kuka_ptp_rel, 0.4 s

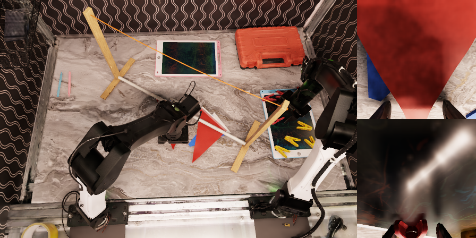R joints -17 122 89 -74 -11 33, 320 -372 24, -24 27 -93, -79 -62 2, 43. L joints -47 114 76 -51 -1 -45, 251 43 13, 2 1 -100, -3 -100 -1, 58. Camera -7 29 866, 37 -1 -93, -4 -100 -1

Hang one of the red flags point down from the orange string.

R: PTP_REL {A1 -0.07, A2 -0.06, A3 -0.10, A4 0.07, A5 0.02, A6 -0.07}
R: GRIP(41.9)
L: PTP_REL {A1 0.07, A2 -0.30, A3 0.56, A4 -0.86, A5 0.01, A6 0.07}
L: GRIP(57.0)
